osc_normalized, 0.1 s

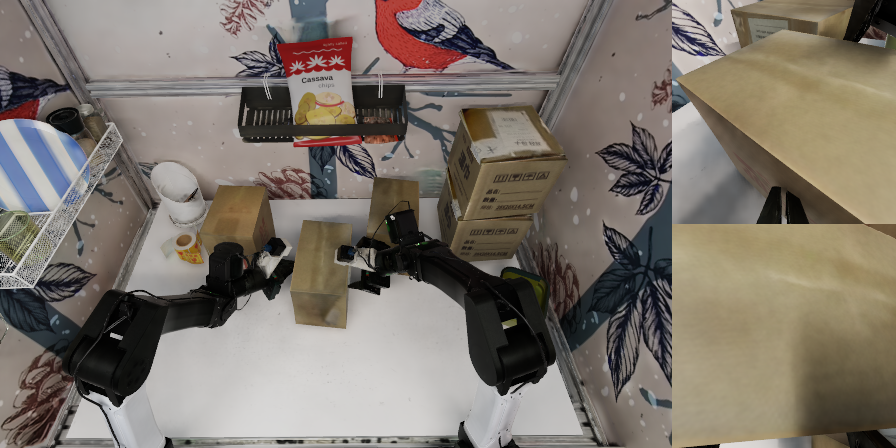R 404 -96 128, 32 67 -67, 94 -12 32, 76. L 421 53 126, 53 -78 -34, -84 -53 -8, 0. Camera -116 -43 909, 65 -2 -76, -4 -100 -1

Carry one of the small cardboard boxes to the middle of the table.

[-0.001, -0.003, 0.011, 0.000, 0.004, -0.010, -0.70, -0.001, 0.007, 0.006, 0.001, 0.006, 0.001, 1.00]
